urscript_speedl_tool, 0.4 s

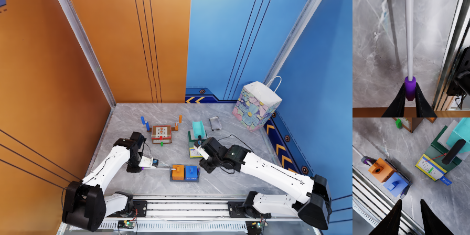R 140 723 310, -28 91 31, 75 0 67, 36. L -205 785 305, 1 100 1, -4 1 -100, 16. Camera 879, 0 76 64, 100 0 0

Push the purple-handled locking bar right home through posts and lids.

speedl(in_tool([0.000, 0.000, 0.000, 0.00, 0.00, 0.00]), a=5) # right
rq_move(156) # right
speedl(in_tool([0.077, 0.000, 0.001, 0.00, 0.00, 0.00]), a=5) # left
rq_move(255) # left
